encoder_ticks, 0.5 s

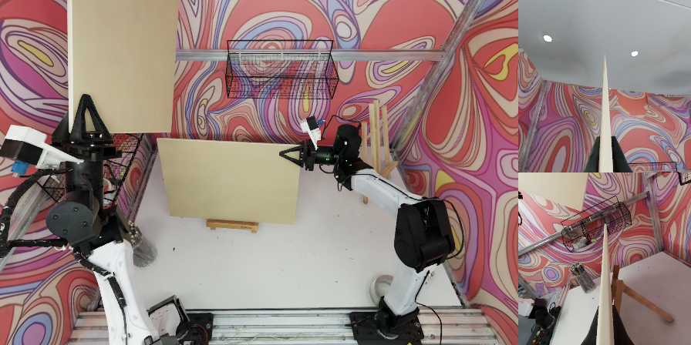R joints 19 107 81 24 -67 22, 411 -12 314, 10 100 0, 92 -9 -39, 9. L joints 28 56 66 47 25 -35, 232 354 626, 63 -13 77, -24 -97 3, 8. Camera -130 62 879, 64 0 -77, -1 -100 -1
2259,3264,2974,2318,1289,2294,9,2367,2685,2802,2581,2330,1648,8

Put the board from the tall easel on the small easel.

2249,3291,2971,2373,1267,2321,0,2367,2685,2802,2581,2330,1648,0
